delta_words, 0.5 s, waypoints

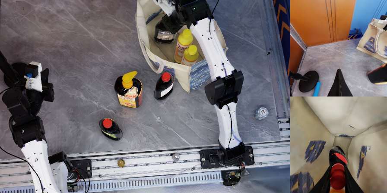R 86 1168 604, -29 90 32, 70 -3 71, 24. L -325 1118 391, 21 33 92, 98 -1 -22, 0. Camera 1376, 0 96 27, 100 0 0

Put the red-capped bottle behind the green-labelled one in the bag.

R right 8 down 26 near 18 tipnear 7 tipright 3 close 24 L right 1 tipaway 0
